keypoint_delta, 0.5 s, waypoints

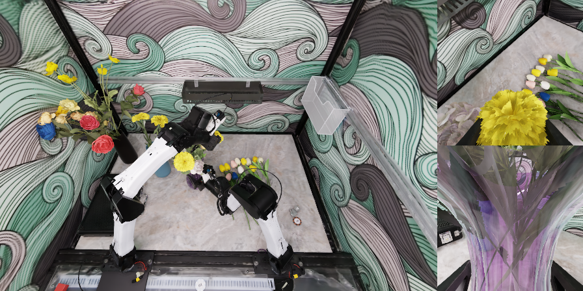R -114 759 499, -73 -4 68, 68 -1 73, 80. L -21 560 539, 40 65 64, 72 20 -66, 58. Camera 886, 0 75 66, 100 0 0

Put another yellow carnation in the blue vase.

R500500500514500514486500485 L454404446521438541516447523
